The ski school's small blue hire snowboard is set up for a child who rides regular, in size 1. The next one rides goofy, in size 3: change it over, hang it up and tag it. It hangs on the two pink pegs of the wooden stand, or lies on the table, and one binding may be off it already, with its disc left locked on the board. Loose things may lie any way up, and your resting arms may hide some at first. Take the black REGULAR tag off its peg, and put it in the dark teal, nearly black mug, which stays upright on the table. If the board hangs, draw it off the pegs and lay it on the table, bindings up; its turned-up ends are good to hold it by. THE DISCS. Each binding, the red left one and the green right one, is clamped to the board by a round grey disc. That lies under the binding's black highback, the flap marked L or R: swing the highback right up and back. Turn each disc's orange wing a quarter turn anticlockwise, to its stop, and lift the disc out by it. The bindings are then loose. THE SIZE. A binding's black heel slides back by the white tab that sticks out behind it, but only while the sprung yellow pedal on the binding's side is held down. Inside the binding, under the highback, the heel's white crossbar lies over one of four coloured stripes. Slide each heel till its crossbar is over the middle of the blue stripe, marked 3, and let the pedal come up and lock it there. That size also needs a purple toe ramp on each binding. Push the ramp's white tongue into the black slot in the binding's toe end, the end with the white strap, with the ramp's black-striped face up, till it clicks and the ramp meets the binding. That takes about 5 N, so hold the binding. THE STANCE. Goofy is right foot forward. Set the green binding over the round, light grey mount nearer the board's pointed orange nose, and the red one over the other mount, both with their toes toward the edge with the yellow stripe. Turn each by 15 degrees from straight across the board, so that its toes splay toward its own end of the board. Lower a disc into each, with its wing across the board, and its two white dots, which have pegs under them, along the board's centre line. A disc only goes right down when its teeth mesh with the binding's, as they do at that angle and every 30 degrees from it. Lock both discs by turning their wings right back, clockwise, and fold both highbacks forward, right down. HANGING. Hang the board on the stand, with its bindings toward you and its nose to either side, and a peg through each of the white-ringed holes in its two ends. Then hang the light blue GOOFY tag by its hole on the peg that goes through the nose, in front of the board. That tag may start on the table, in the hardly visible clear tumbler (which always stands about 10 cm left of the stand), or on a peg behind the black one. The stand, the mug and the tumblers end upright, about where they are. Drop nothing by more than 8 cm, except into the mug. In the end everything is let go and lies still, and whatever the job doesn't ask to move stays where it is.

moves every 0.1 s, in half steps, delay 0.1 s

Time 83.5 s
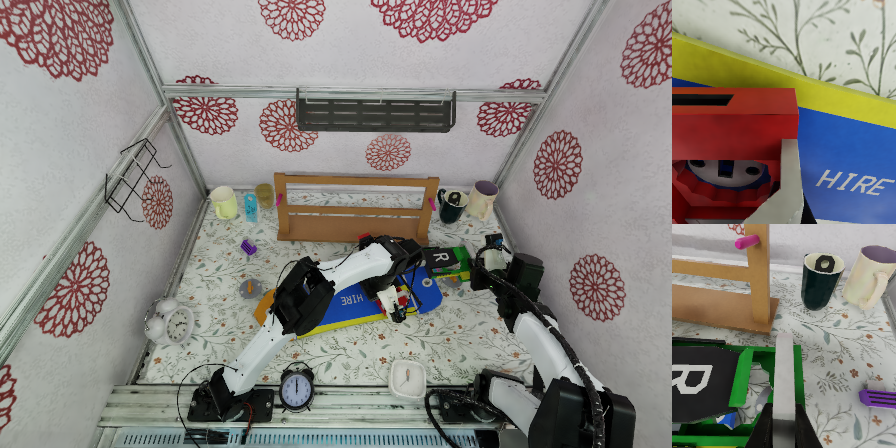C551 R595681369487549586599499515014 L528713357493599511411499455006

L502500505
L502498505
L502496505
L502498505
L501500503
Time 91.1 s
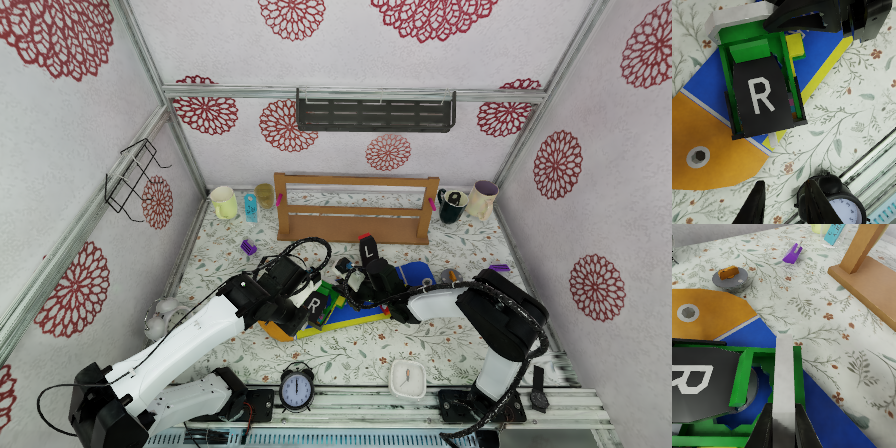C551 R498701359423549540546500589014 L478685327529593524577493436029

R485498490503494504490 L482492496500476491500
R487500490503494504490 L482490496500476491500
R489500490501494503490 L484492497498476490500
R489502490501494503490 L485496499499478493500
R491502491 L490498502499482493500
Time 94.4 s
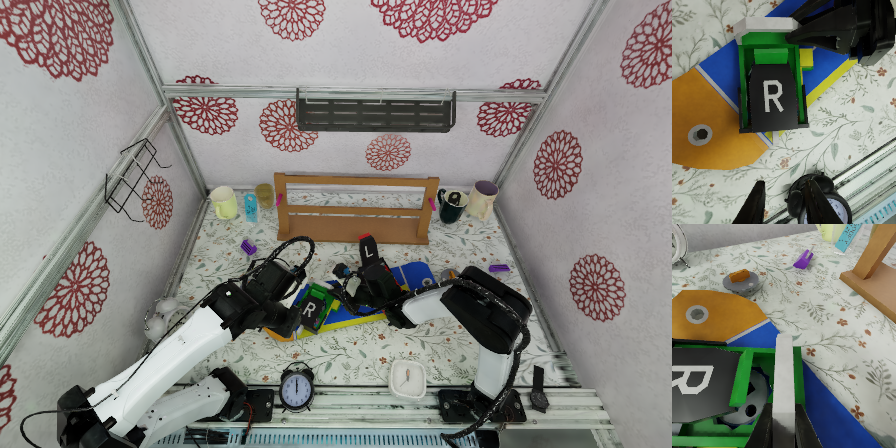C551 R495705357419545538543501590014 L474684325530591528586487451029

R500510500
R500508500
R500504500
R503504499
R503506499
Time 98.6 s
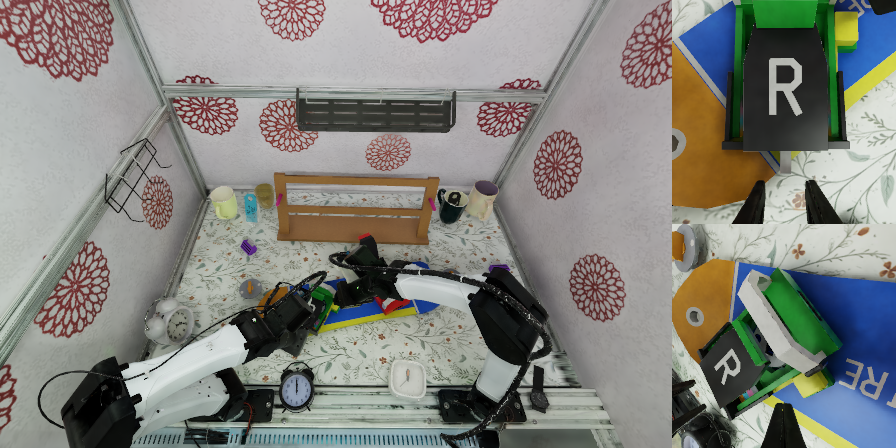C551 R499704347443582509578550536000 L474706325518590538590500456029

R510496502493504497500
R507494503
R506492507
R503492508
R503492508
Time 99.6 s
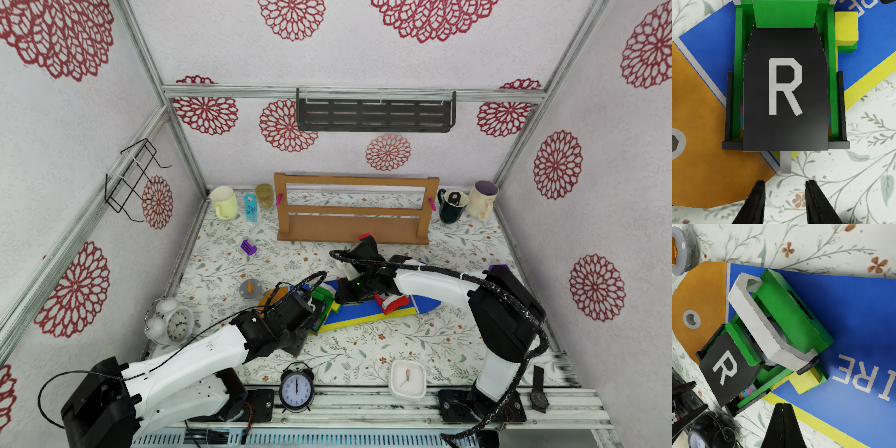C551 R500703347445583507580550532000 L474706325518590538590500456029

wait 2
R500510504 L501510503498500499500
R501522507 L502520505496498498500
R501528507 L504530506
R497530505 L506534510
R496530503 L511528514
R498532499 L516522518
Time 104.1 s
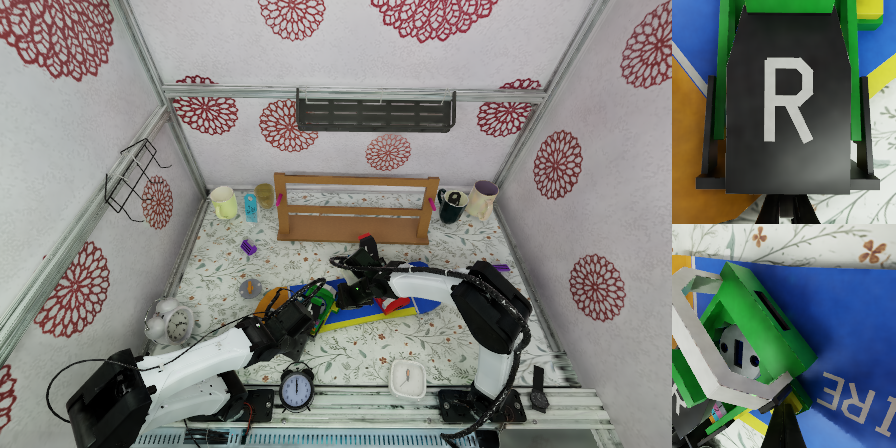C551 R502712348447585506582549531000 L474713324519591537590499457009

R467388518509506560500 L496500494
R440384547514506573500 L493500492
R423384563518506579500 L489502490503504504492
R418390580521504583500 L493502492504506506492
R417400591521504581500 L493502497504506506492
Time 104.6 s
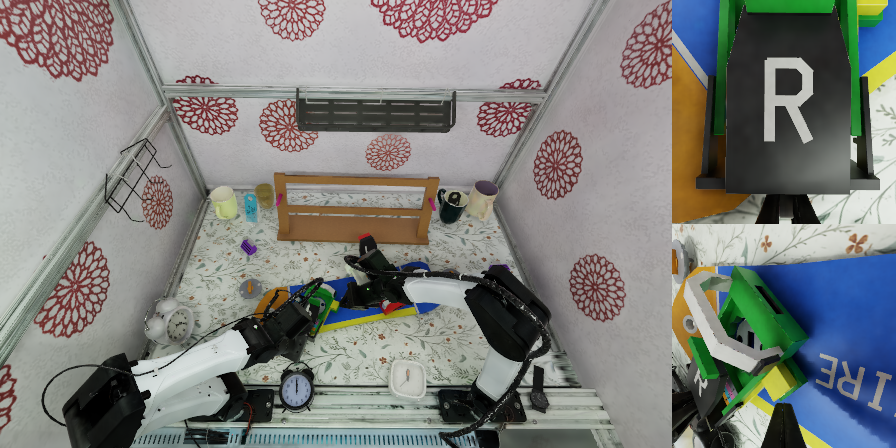C551 R503708349433574507573564524000 L473713323520591536591496459009

R433414572519500567500 L494504499504506506492
R448412548520498551500 L494504499504508506492
R455398534523494544500 L501504503504512506524
R457396526523494540500 L504502506502512505524
R459400525522492537500 L504502506502512505518
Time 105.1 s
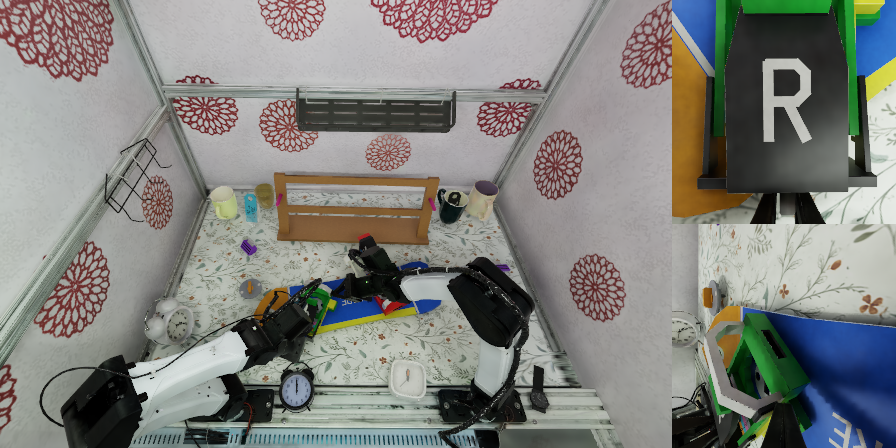C551 R498709356423562511563575521000 L472713322518591537592497461022

R466408521519494534500 L504500506503510504500
R468414520519494529500 L499470497505508503500
R474422518519496525500 L493442486505508503500
R480434519517498519500 L490434484505506503500
R485454517516500514500 L504438511498506510512
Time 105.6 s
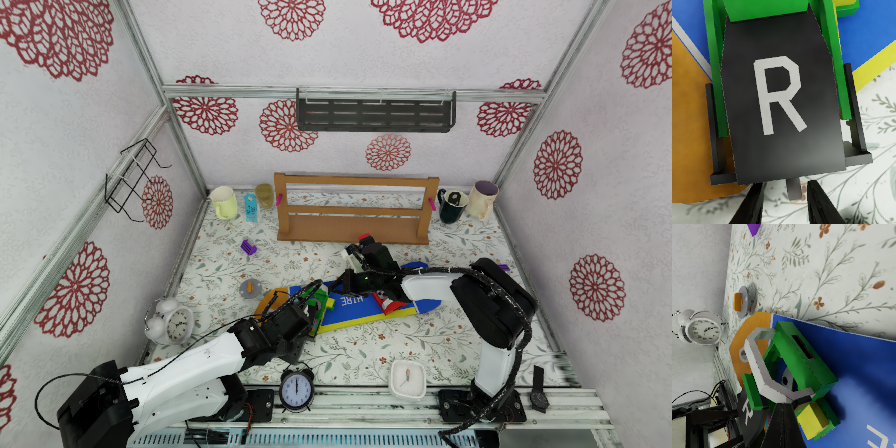C551 R494701357416553511554580525000 L473709321521591536591496458031

R491478514510500507500 L510454536486504520512
R498496508 L524458556480504524507
R503504504 L519472544485506517500
R504508502 L521476545487510514508
R502508501 L522478552485512513508
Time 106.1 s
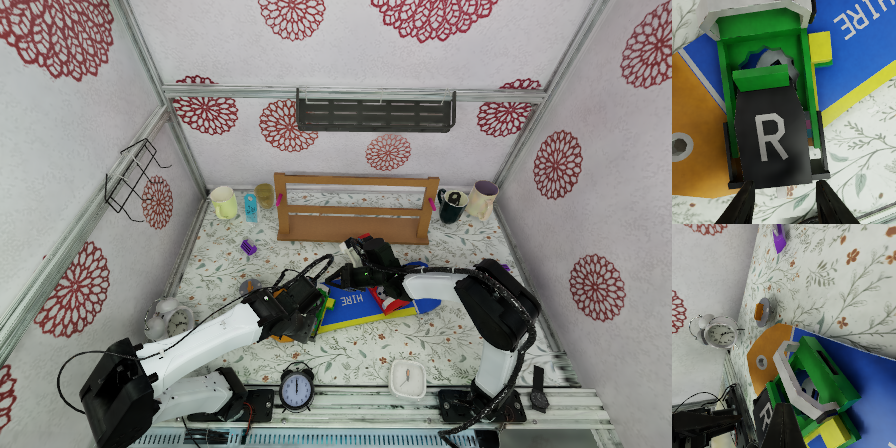C551 R493696359413547514549582530000 L478699328515594529592498460045

R502508501 L528480567482510516500
R502508501 L523486555485512513500
R502508501 L514494544487512509500
R502508501 L505500536487510509500
R503508499 L505504536487510509500
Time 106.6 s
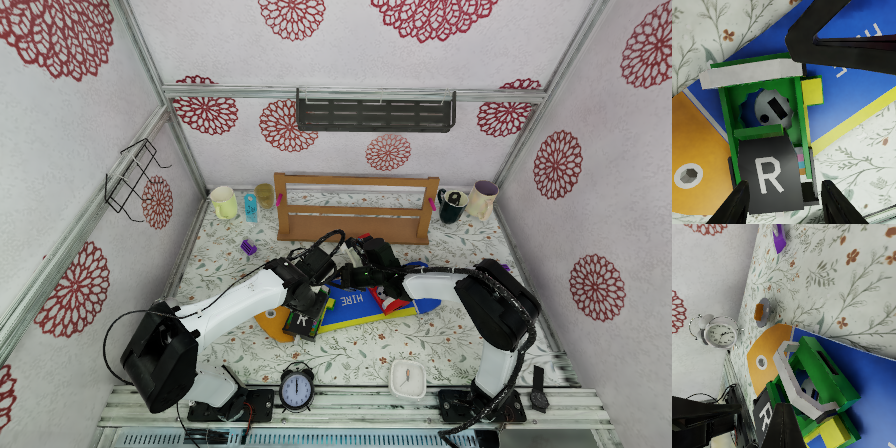C551 R493696359413547514549582530000 L483696339510597520591499459051

R503508499 L506504534488510507500
R502508501 L502504528490510506500
R502508501 L500504522492508507500
R502506501 L500504520493508506500
R503506499 L500504520493508506500
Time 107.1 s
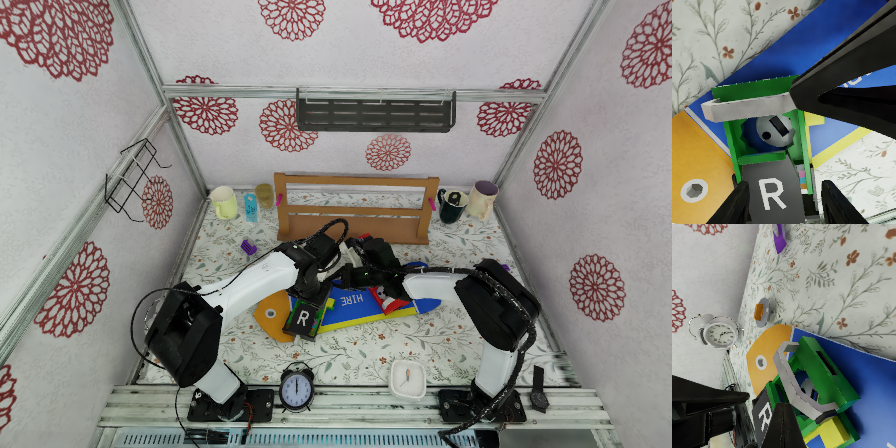C551 R493696359413547514549581531000 L485696345509599514591498458051

R501506498 L499504521493508506500
R501506498 L499504521493508506500
R501506498 L498504514495508506500
R501506498 L496504509497508505500
R501506498 L494504504497506505500
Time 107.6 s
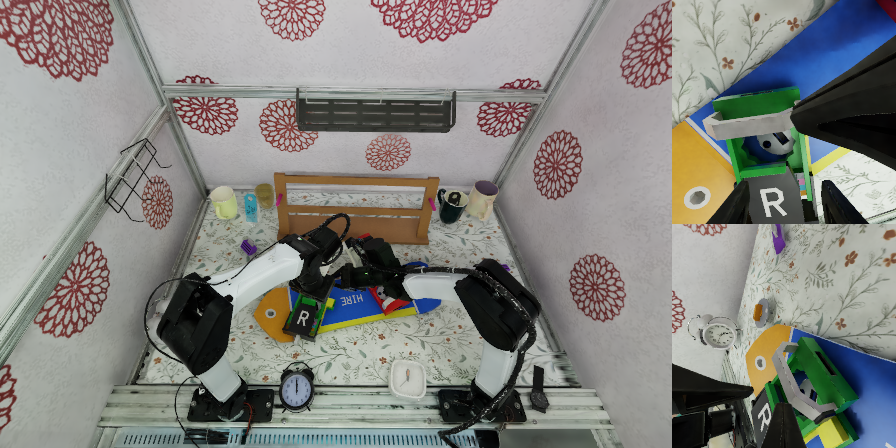C551 R493696359413548514550581530000 L486696348508599511591498458051

R501504498 L494504504497506505500
R501504498 L493504506497506505500
L495504506497506505500
L495504506498506504500
L494504504
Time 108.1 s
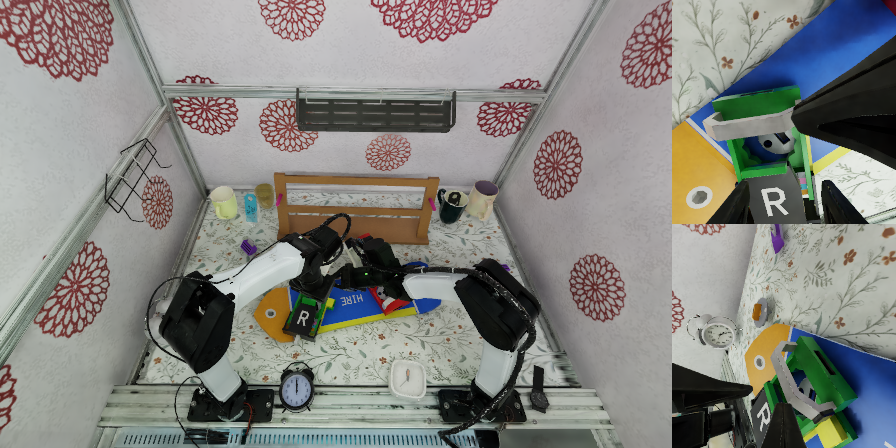C551 R493697359413548514550581530000 L486697348507599510590498457051

L495502502
hold
hold
hold
L490502498503488499500
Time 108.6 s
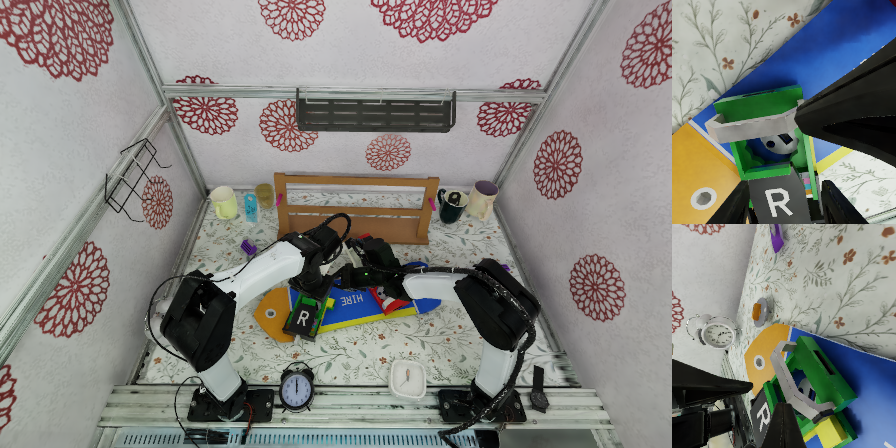C551 R493697359413548514550581530000 L486697348506599510589499455051

L480504495506478496500
R487500500496486498500 L472506493507468494500
R475498501495470497500 L468500494511462492500
R464492501493458497500 L481514502513470491500
R463488494493450497500 L495536506512480493500
R478500481493460497500 L501546507510490494500
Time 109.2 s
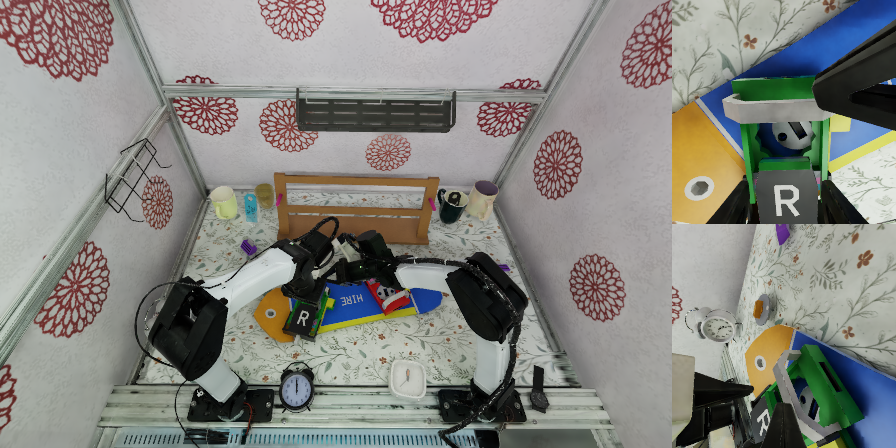C551 R489696362413550504548581534000 L480700346506599512595498468051

R493514472490474498500 L506540510507492494500
R507526470490484498500 L507524512507494494500
R505524480494490499500 L506514510506494496500
R502522486496494500500 L502510505505496498500
R503520488497494501500 L501508503
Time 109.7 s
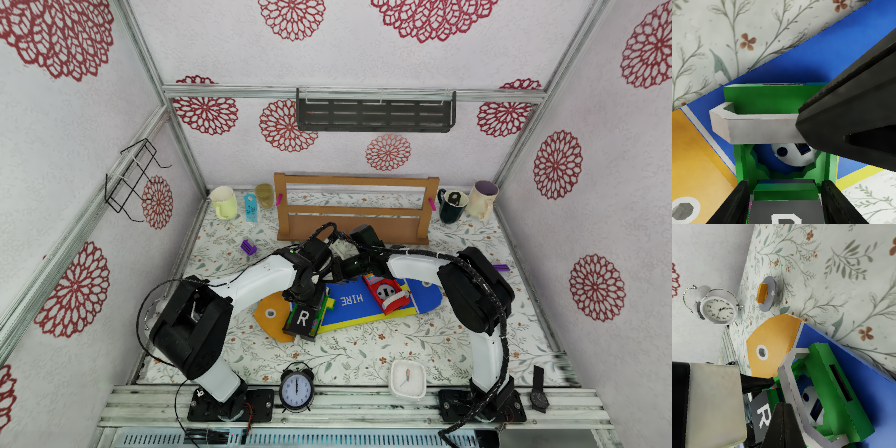C551 R486698361414551492545581538000 L481705347507599514595497470051

R502514490 L500508500
R501508489 L498508499
R500504491 L499506497500496500469
R500504491 L501502498501498498469
R502504492 L501500498500498500481
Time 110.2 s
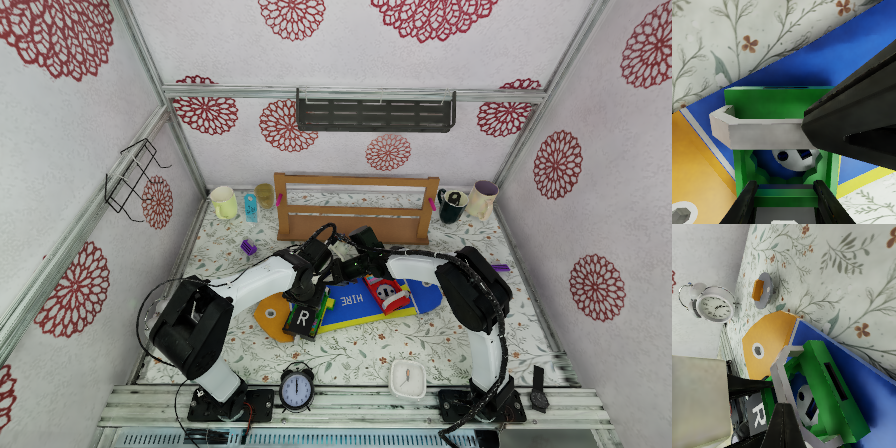C551 R487700360415552491545581538000 L481706348507598516596497472039

R502504492 L499502497500500500481
R502504492 L501502498500500500481
R501504494 L497486496516500494490
R502504496 L498470495531500490490
R501504498 L496458494546498487490
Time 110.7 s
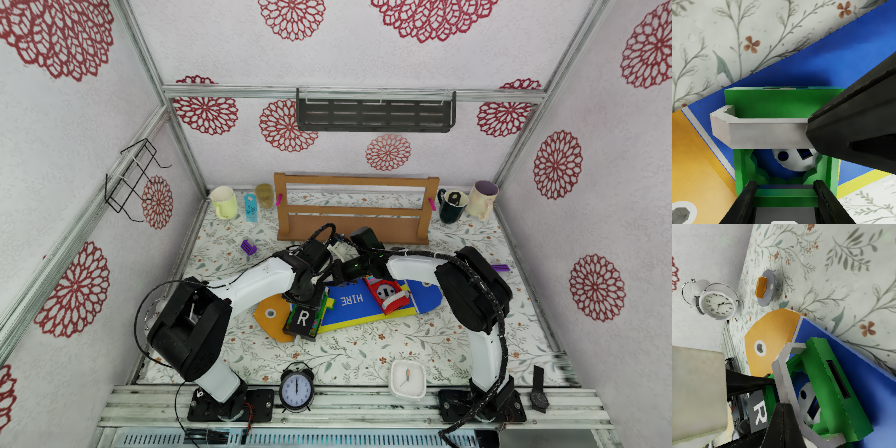C551 R487700359414550489543582539000 L481705347509598519596497472040

R501504498 L496454494550498488490
R502504501 L495456491551498486490
R502504501 L495456491551496486490
R502504501 L494458488551496486490
R502504501 L493460486551496486490
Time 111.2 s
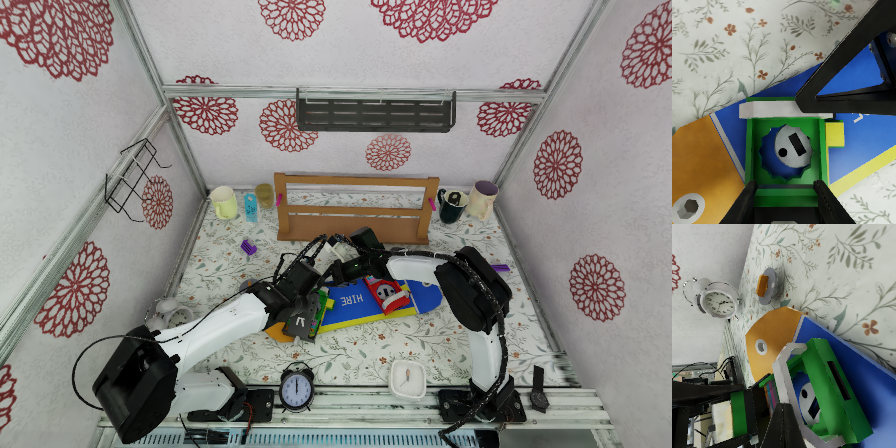C551 R487700359414550489542582539000 L480697345518584551596497472040

R502504501 L492462483549496486490
R502504501 L492462480549496486490
R502504501 L491466478549496486490
L490468475549496486490
R502504501 L492478483533496491490
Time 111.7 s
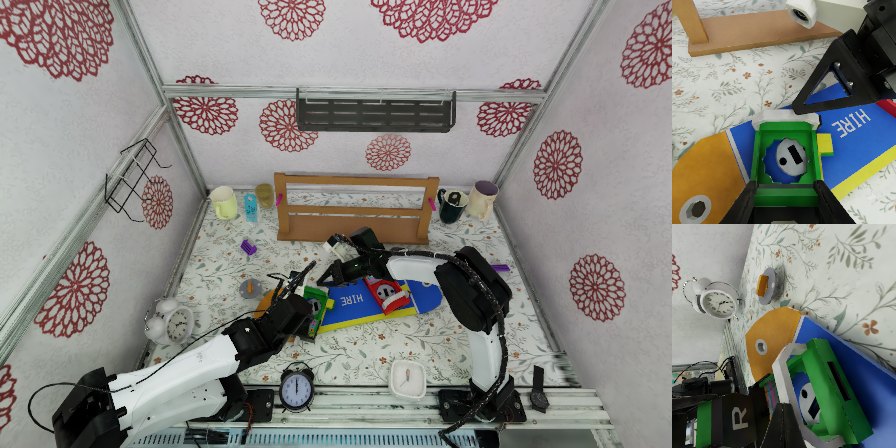C551 R487700359414550489542582539000 L478691340524560576596497472040

L496488494517496497490
R502504501 L499490502505498498490
R502504501 L500492504
L500492504
L501492503
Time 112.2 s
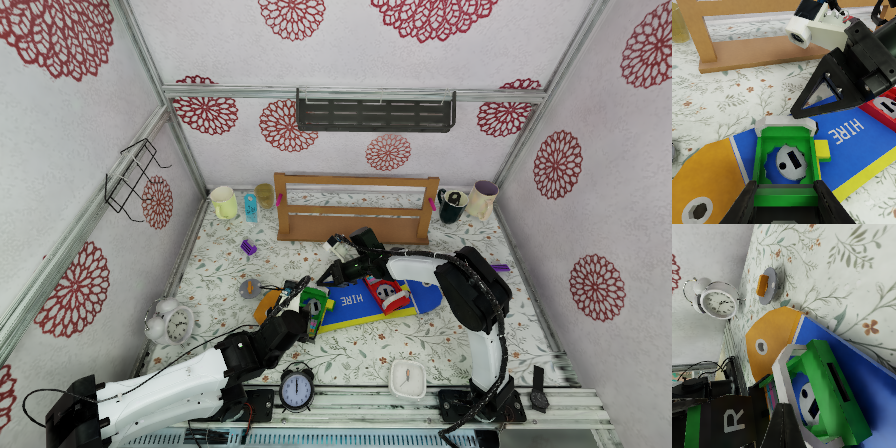C551 R487700359414550489542582539000 L478689338526551582596497472040

L501492503503500499514
L501492503503500499513
L501494503503500499511
L501494503
L502494501
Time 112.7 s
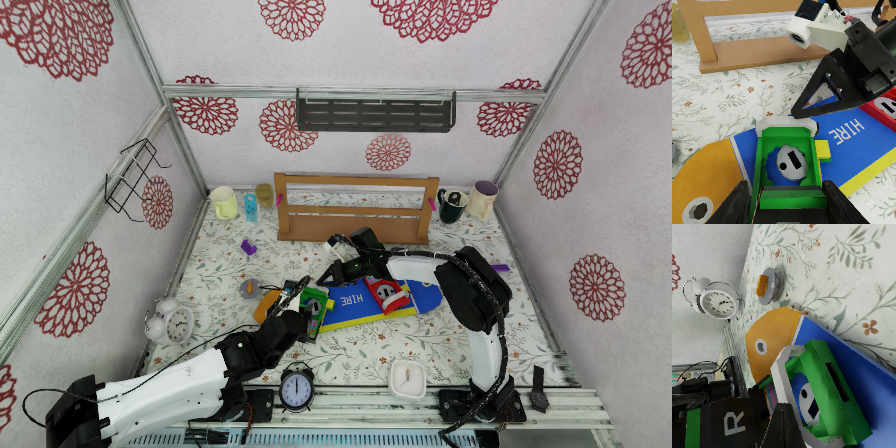C551 R487700359414550489542582539000 L477689338526551582596497472051

L502496501
L502498505487500505500
L503498508469500510500
L506496510455502512500
L511500505447506513500
L507510494442508515500
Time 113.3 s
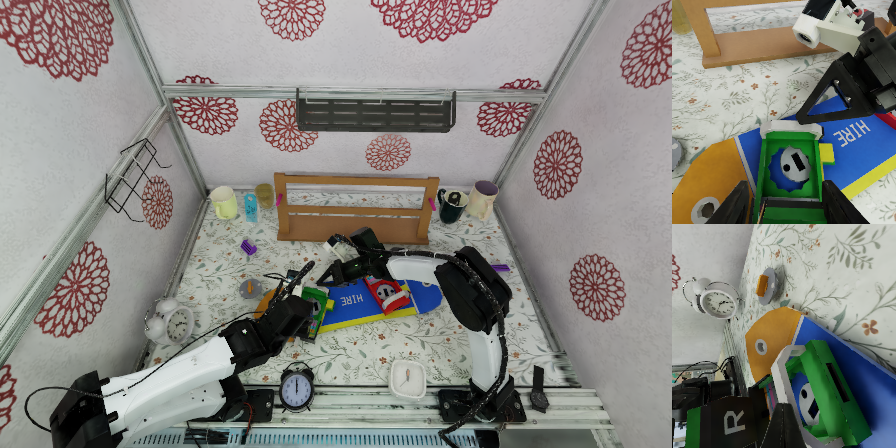C551 R487700359414550489542582539000 L478687342521561577597498475051

L504518486438510515500
L503516484438510515500
L501516483438510515500
L501514479435510516500
L500512478435510516500
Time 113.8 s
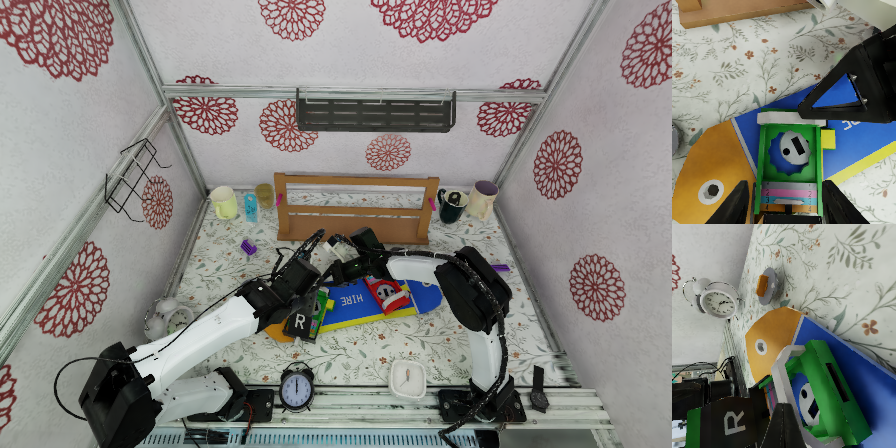C551 R487700359414550489542582539000 L479688345515584552597498476051

L498510477435510516500
L495508473435510516500
L494506471433508515500
L494504471433508515500
L493502468433506515500
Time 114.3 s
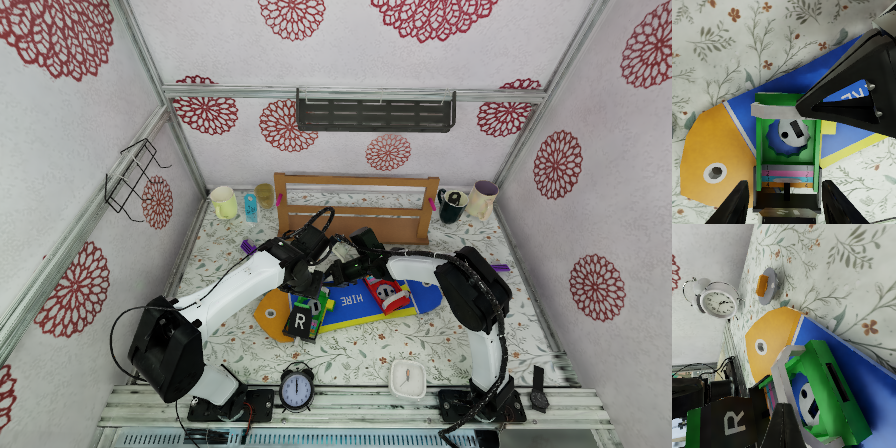C551 R487700359414550489542582539000 L480688348507597522597499474051

L490502464432506517500
L489512462446506507460
L488522459458504500460
L487524458469502494475
L492518465477502493500
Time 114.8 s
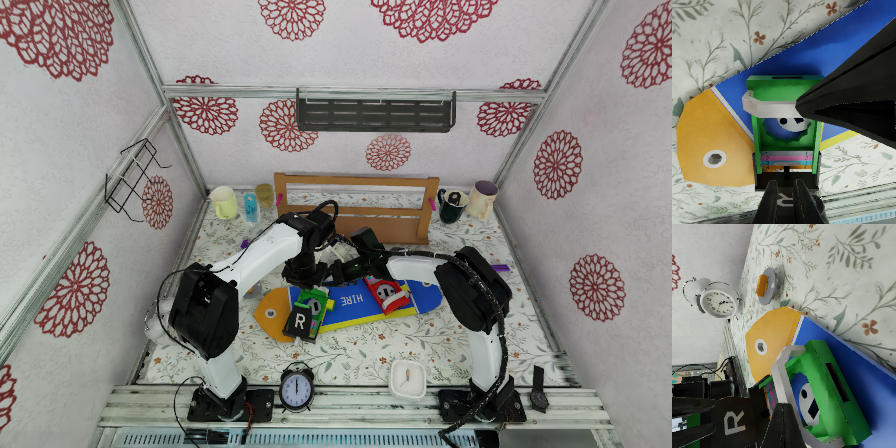C551 R487700359414550489542582539000 L480690349502600497596497472011

L497520470481502493500
L500520478484502492500
L500522480486500493500
L501520483486500491500
L501522483486500491500
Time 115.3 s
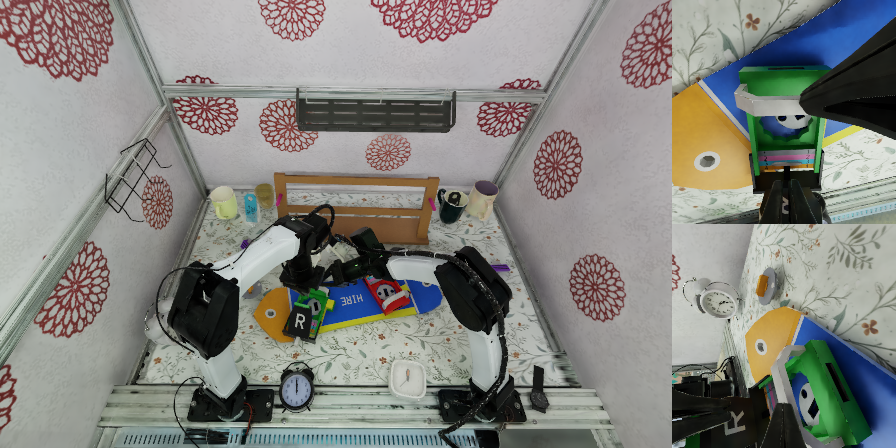C551 R487700359414550489542582539000 L480694347505600492596493472006

L501520483486500491500
L501514483487500494500
L501508483486500496500
L500506482488500497500
L499506479487500498500
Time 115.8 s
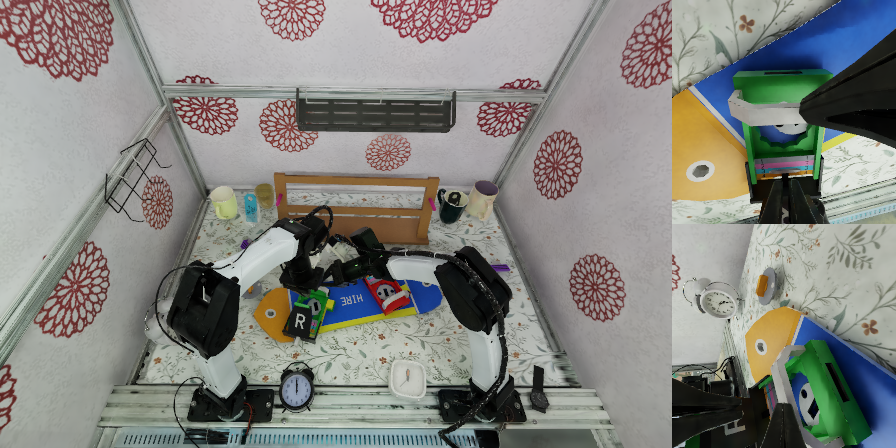C551 R487700359414550489542582539000 L480696347508599492595490472006

L498506481487500498500
L498506481487500498500
L497504483489500499500
L496502485493500501500
L496500489
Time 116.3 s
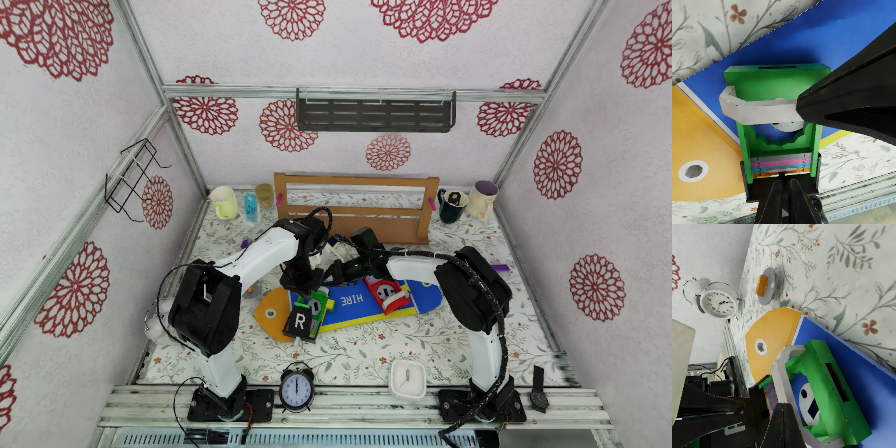C551 R487700359414550489542582539000 L480697346510599488595487472006

L498500495
hold
hold
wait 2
R500504500 L499500484
R500506500 L498502468
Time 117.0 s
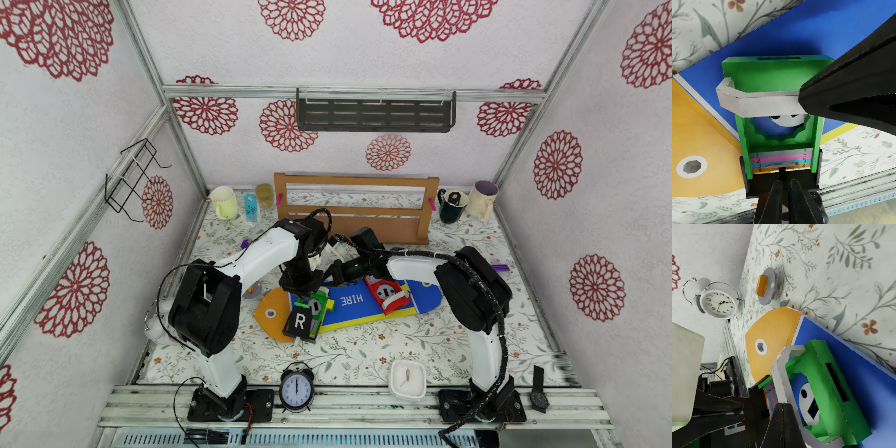C551 R487700359414550489542582539000 L480697345509599486595487473006

R500506500 L494484453501498494500
R500506500 L495456454504498486500
R500506500 L494444446502498481500
R500506500 L491448436496498480500
R500506500 L485464424492498480500
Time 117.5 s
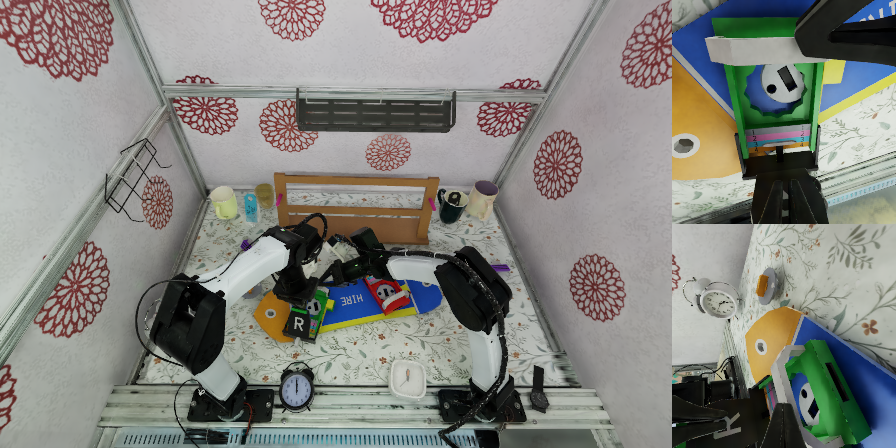C551 R487700359414550489542582539000 L478693337514598486594483472006

R500506500 L483472419491498482500
R500506500 L481484418493500486500
R500506500 L482490421496500489500
R500506500 L485500429496500494500
R500506500 L488506437
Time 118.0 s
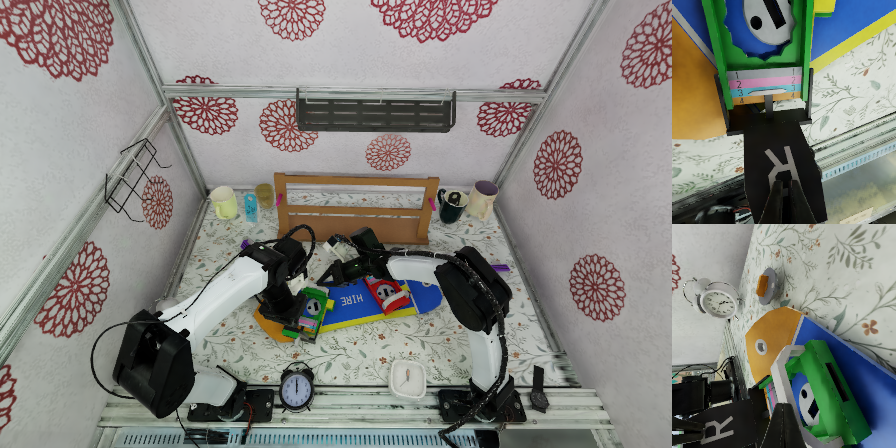C551 R487700359414549489542582539000 L474690322522596483593474474006

R500506500 L496504458
R500506500 L500500476
R502506501 L500498482
R500506500 L500500482
R517482501498502499514 L502500492495488502500
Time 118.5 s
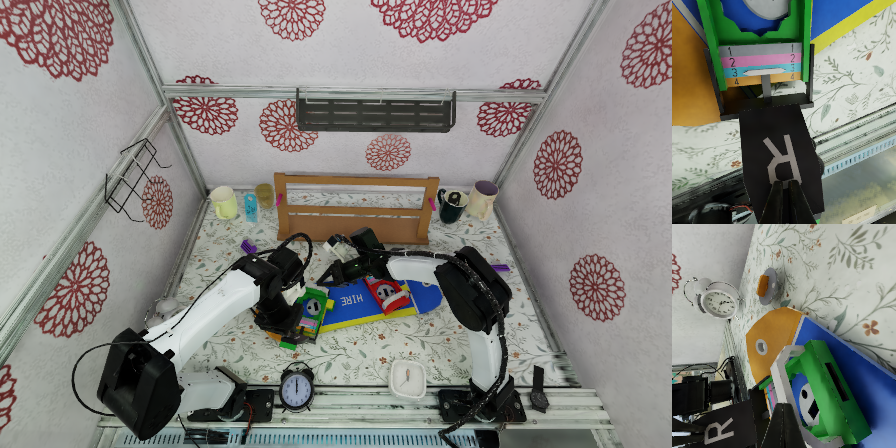C551 R486700359414549489542582539000 L473691318523596484592473473006

R533456505498502499507 L504500502494478504500
R550432506499502497505 L506500512495470506500
R549434510 L505500513496474505500
R559436510509504495507 L509500522497472505507
R558424512519504498507 L511496532502468505507
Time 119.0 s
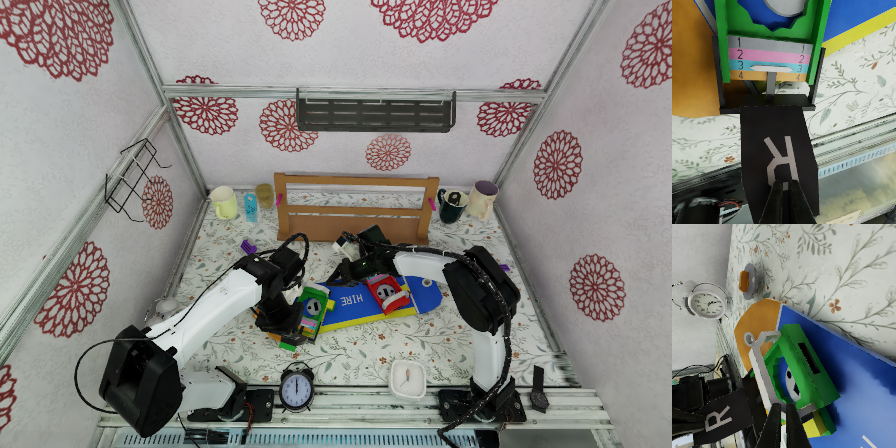C551 R495702360419557489552580530006 L473692318523596483596475485007

R567412516528506498505 L515494543504464506500
R543404522529502505500 L513492542507472503500
R543410525531502504500 L515492547509472504500
R548418525531502499500 L516492550509468504500
R562422527531506495500 L517492557509464504500
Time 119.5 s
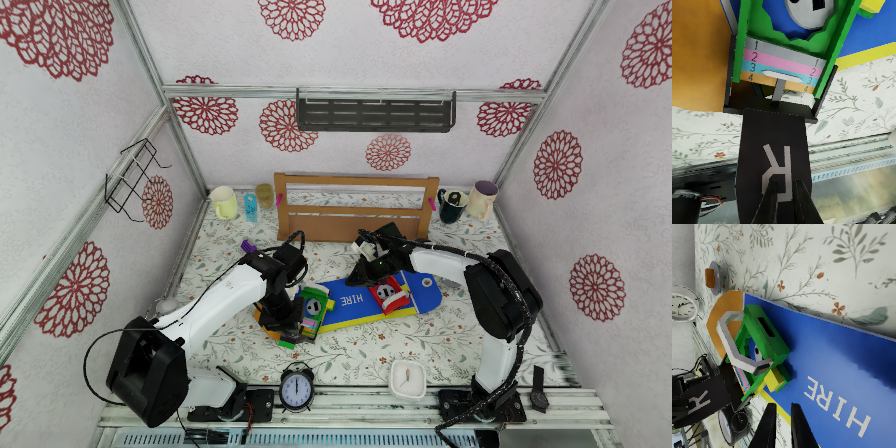C551 R510702360428569495565571527011 L474692320521596483598479503012

R544418530530504501500 L514492549510472502500
R544418530529502500507 L514492551512470503507
R549424528528502498507 L514492551511468505507
R565424531528504493505 L515492556510466507500
R547422531529502498500 L515492552511470505500
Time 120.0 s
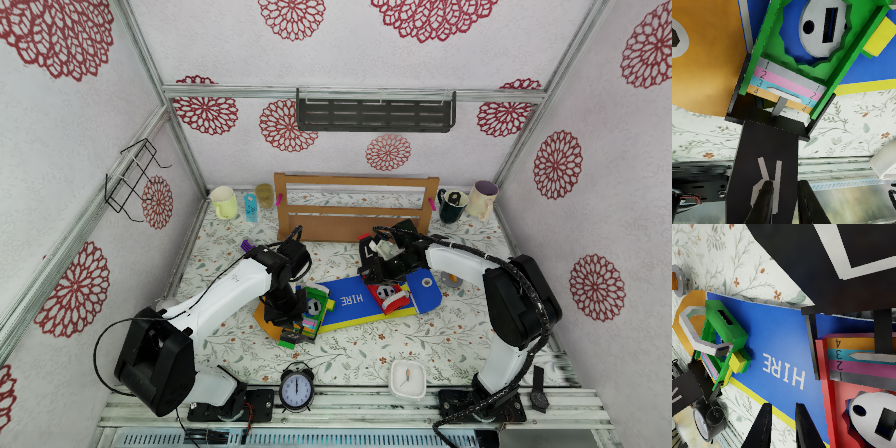C551 R525702362439579503577559524018 L476693325520597485596483520018

R548424529529500496500 L514492551511470505500
R552428531526498492500 L514492551511468505500
R564428533525500490500 L515492556511466505500
R548424538527500495500 L514492551511470505500
R547418542529498496506 L514492551511470505508
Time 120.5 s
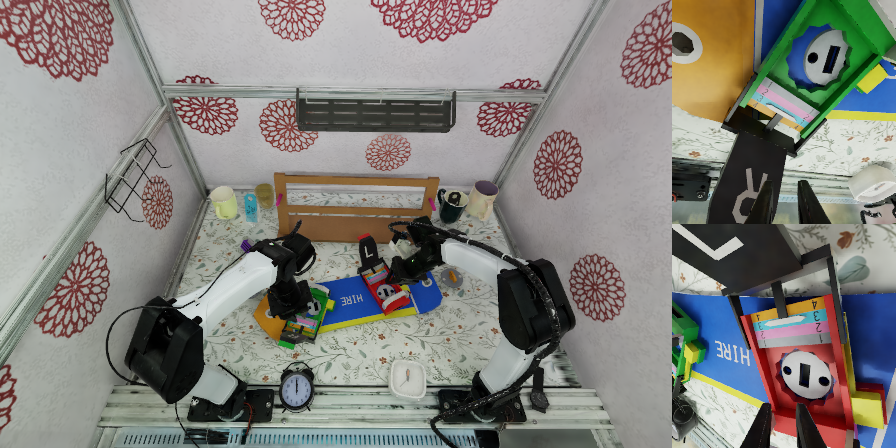C551 R541703363454588505587545520018 L477693330518598488592487537018

R549416545528496493506 L514492551511468505508
R561416549527498490500 L514492555510466507500
R547420546527496495500 L513492548511470505500
R547426542524496491500 L512492550511470505500
R553430543520494490500 L512492550510468507500
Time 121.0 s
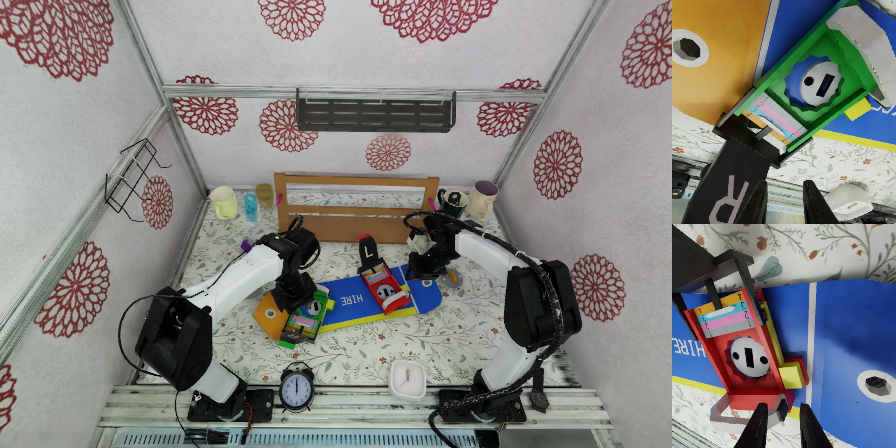C551 R556701365467594505593531518024 L478693335516598491585491553026

R564432548519496487500 L515492553510466507500
R552440545520496492500 L513494548508472506500
R553450538513494491506 L512494545508470506506
R557454538510492489506 L513494548508468506506
R569450546509494486500 L512494550509464509500
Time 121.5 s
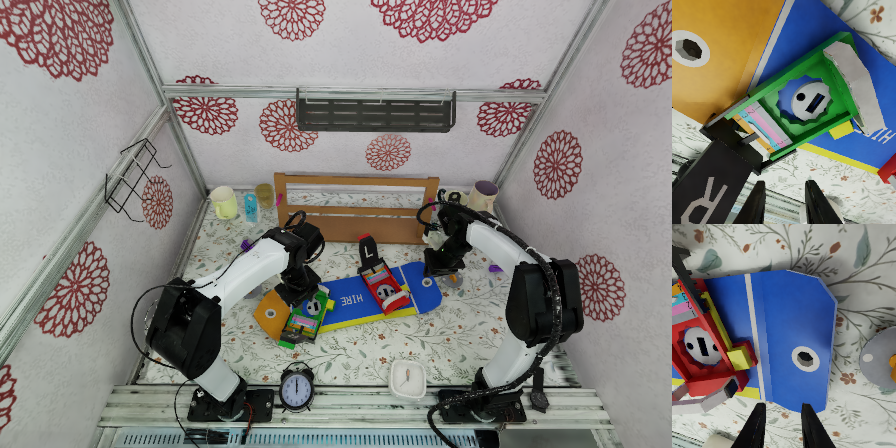C551 R570698367482598502597518517027 L480693340514599493575495566030

R555450544513494491500 L510494545508470506500
R553460538511492490500 L508494544507470508500
R557470538510492487500 L510494545507468508500
R569476546510494485500 L508494548506464510500
R554474545511496490500 L506494538506470510500
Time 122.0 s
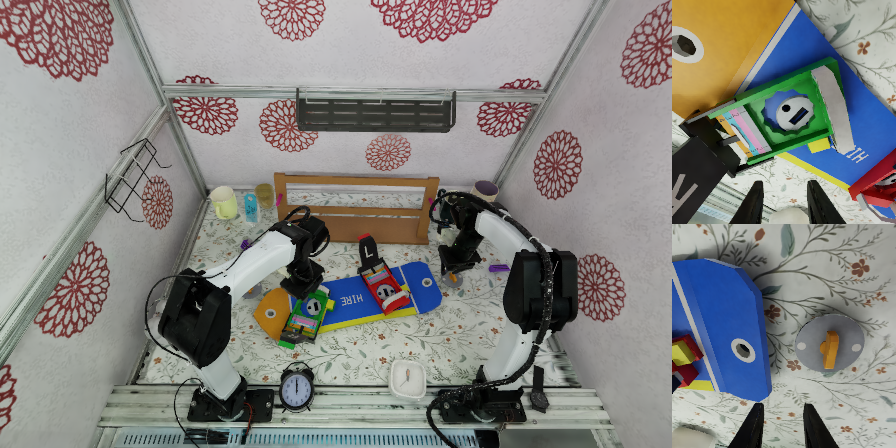C551 R585699369495600495598506518029 L482693346511599495561497579031

R530490543515494496500 L503494535506472510500
R507502541520494500500 L502494532505474509500
R498512541522496504500 L502494532505474509500
R494516541523498507500 L502496529505476509500
R492510549525498508500 L501496527505480509500
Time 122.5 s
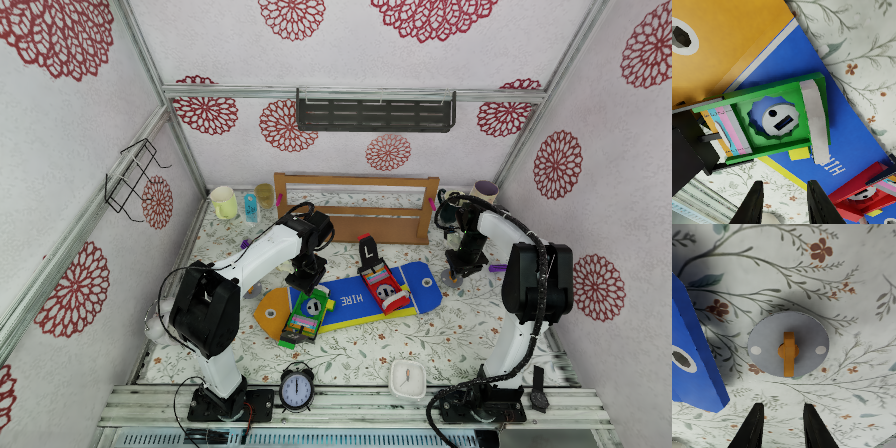C551 R593705368503599489598499519029 L483693351509600497549499587031

R490502553527498508500 L500496524506482507500
R490490555526498510500 L499496521504488506500
R489480550526498510500 L500496522504486506500
R488472549524498509500 L502496528506482507500
R487470547524500509500 L502496532505478509500
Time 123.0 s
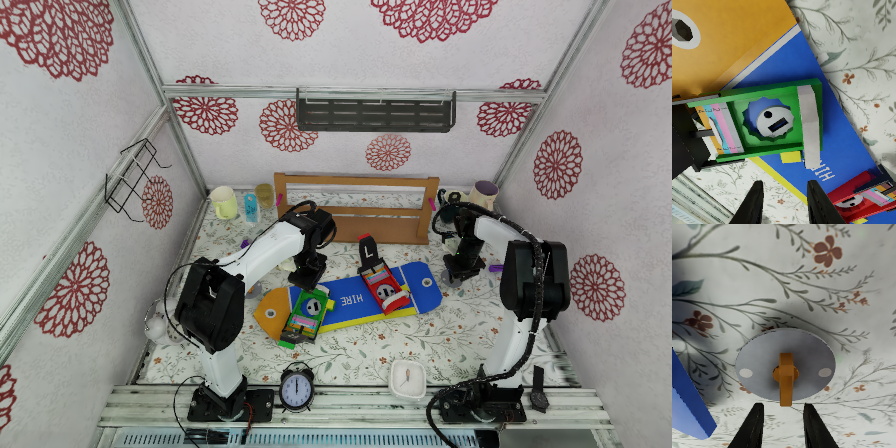C551 R593711369504599490598498520029 L484693353507600497541500591031

R488470545523500511500 L502496532505476509500
R488470545523500511500 L501496531505476509500
R487470541522500510500 L500496524503480508500
R488470534518500509500 L496496518503486508500
R490472526515500505500 L495496515504492506500
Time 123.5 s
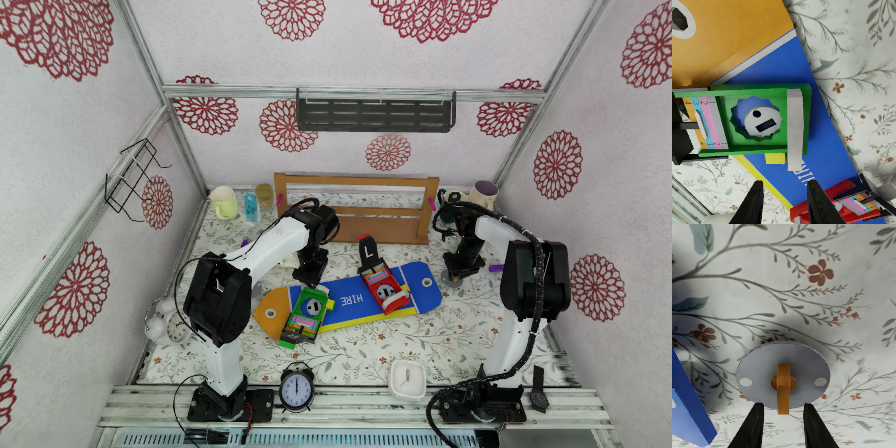C551 R593710372502600494598499520029 L485693356505600497530501595031

R494476517512500503500 L494498513504494506500
R497484507 L496496514505496504500
R499494502 L496496514505498504500
L497498512505498504500
L498500508
